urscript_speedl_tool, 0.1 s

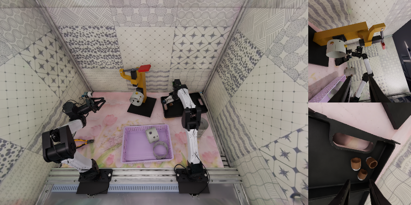R 166 807 675, -11 94 32, -43 -34 84, 34. L -345 615 517, 82 -7 56, 5 -98 -19, 32. Camera 895, 0 78 63, 100 -1 0

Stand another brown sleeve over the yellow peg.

speedl(in_tool([0.004, -0.003, 0.002, 0.00, 0.00, 0.00]), a=5) # right
rq_move(159) # right
speedl(in_tool([0.000, 0.000, 0.000, 0.00, 0.00, 0.00]), a=5) # left
rq_move(167) # left
